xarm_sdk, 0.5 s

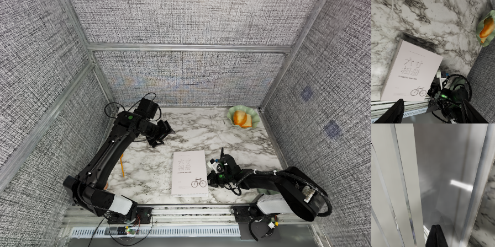R 146 -65 27, -1 80 -60, -1 -60 -80, 0. L 273 121 274, 26 -50 -82, 39 -73 57, 70. Camera -141 52 868, 64 -2 -77, -2 -100 2
right.set_servo_cartesian([145.5, -64.5, 26.6, -126.8, 1.0, 0.0])
right.set_gripper_position(0)
left.set_servo_cartesian([273.0, 120.6, 274.2, 145.3, 0.1, 27.9])
left.set_gripper_position(642)

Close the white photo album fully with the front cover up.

right.set_servo_cartesian([147.1, -63.9, 25.2, -126.2, -0.1, 0.8])
left.set_servo_cartesian([273.0, 120.7, 273.9, 145.3, 0.1, 27.9])
left.set_gripper_position(643)
